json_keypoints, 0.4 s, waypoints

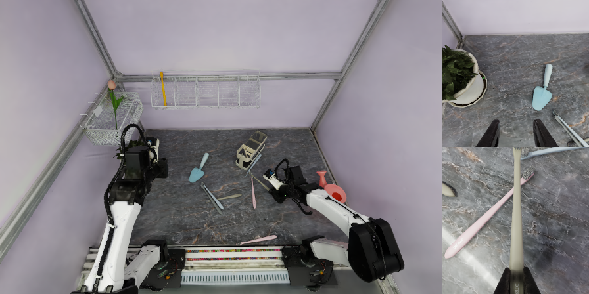R 269 -195 62, 39 36 -85, 67 -75 0, 14. L 300 292 285, 80 -4 -60, -5 -100 0, 35. Camera -114 54 884, 63 -1 -78, -1 -100 0
{"right": {"points": [222.2, -237.6, 163.9, 258.1, -182.1, 62.3, 280.7, -207.4, 62.1]}, "left": {"points": [204.0, 296.4, 356.8, 298.7, 264.0, 285.0, 301.2, 319.2, 284.8]}}

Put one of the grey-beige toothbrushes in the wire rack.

{"right": {"points": [213.8, -226.4, 206.5, 296.1, -168.3, 139.7, 312.4, -191.6, 145.9]}, "left": {"points": [204.0, 296.5, 356.8, 298.7, 263.7, 285.1, 301.3, 319.7, 284.8]}}
